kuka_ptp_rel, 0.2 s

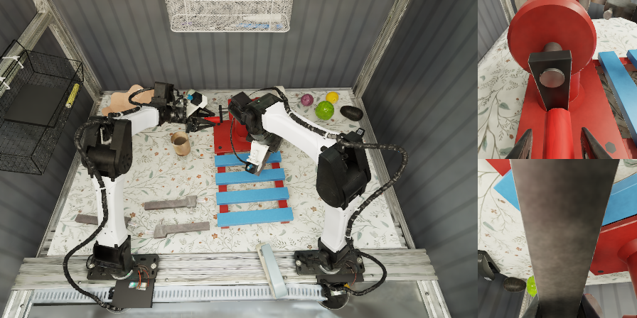R joints 36 106 93 -71 27 -114, 339 -147 153, 32 -30 -90, 53 84 -9, 24. L joints -11 128 92 -11 65 50, 473 51 127, 9 -94 -33, -99 -7 -9, 43. Camera -177 -38 863, 54 -1 -84, -2 -100 -1

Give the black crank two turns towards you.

R: GRIP(0.0)
L: PTP_REL {A1 -0.01, A2 0.09, A3 0.03, A4 -0.02, A5 -0.23, A6 -0.01}
L: GRIP(36.8)
